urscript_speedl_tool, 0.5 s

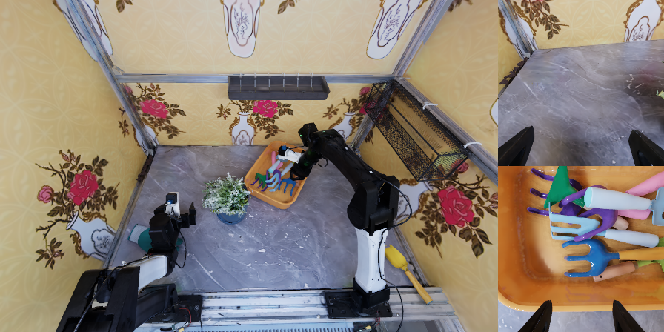R 202 662 515, -22 96 16, 50 -3 86, 56. L -269 695 381, -6 31 95, 100 7 4, 88. Camera 796, 0 77 64, 100 0 0

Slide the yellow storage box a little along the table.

speedl(in_tool([0.000, -0.001, 0.000, 0.00, -0.01, 0.00]), a=5) # right
rq_move(94) # right
speedl(in_tool([0.000, 0.000, 0.000, 0.00, 0.00, 0.00]), a=5) # left
rq_move(0) # left
